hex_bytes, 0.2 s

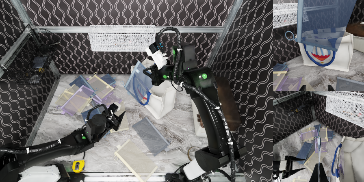R 41 444 464, -70 46 55, 65 12 75, 2. L -80 673 413, 51 25 82, 82 16 -56, 40. Camera 885, 0 78 63, 100 0 0

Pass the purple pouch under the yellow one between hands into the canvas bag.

9008D97AD70187E780FFF7696BD80680A6E57DF933
